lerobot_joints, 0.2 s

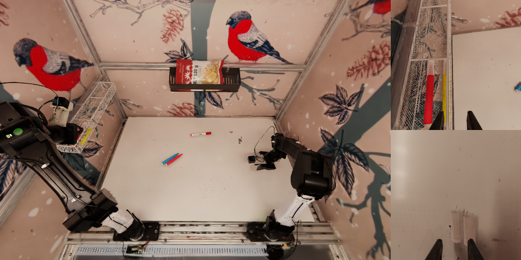R joints -12 106 68 -54 -19 -109, 317 -319 41, 1 32 -95, 99 10 5, 27. L joints 49 89 125 -86 31 43, 275 488 417, 74 7 -67, -3 -99 -14, 23. Camera -100 46 874, 64 0 -77, 0 -100 1
{"right_j1.pos": -12.4, "right_j2.pos": 106.3, "right_j3.pos": 67.9, "right_j4.pos": -53.8, "right_j5.pos": -18.9, "right_j6.pos": -108.9, "right_grip.pos": 29, "left_j1.pos": 49.1, "left_j2.pos": 89.4, "left_j3.pos": 125.1, "left_j4.pos": -85.9, "left_j5.pos": 31.2, "left_j6.pos": 42.6, "left_grip.pos": 25}

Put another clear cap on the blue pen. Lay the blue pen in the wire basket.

{"right_j1.pos": -12.4, "right_j2.pos": 106.3, "right_j3.pos": 67.9, "right_j4.pos": -53.8, "right_j5.pos": -18.9, "right_j6.pos": -108.9, "right_grip.pos": 29, "left_j1.pos": 42.9, "left_j2.pos": 89.5, "left_j3.pos": 125.3, "left_j4.pos": -85.8, "left_j5.pos": 31.1, "left_j6.pos": 42.9, "left_grip.pos": 24}
